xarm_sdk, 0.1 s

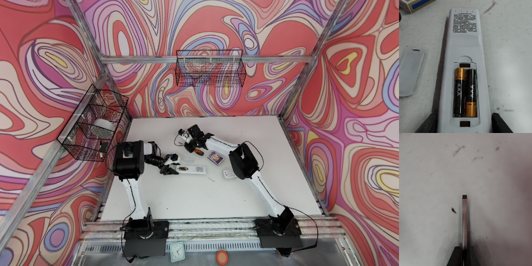R 477 138 15, 37 54 -76, 82 -57 0, 4. L 311 186 16, -8 -80 -59, -100 7 3, 50. Camera -141 57 891, 64 -1 -77, -2 -100 -1
right.set_servo_cartesian([476.6, 137.5, 14.6, -179.9, -41.0, 55.2])
right.set_gripper_position(41)
left.set_servo_cartesian([311.2, 185.7, 15.6, 177.3, -53.7, -92.0])
left.set_gripper_position(480)

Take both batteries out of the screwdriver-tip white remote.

right.set_servo_cartesian([479.3, 138.3, 12.3, -179.6, -41.4, 54.1])
right.set_gripper_position(0)
left.set_servo_cartesian([307.2, 181.0, 14.5, 178.4, -53.8, -93.9])
left.set_gripper_position(89)
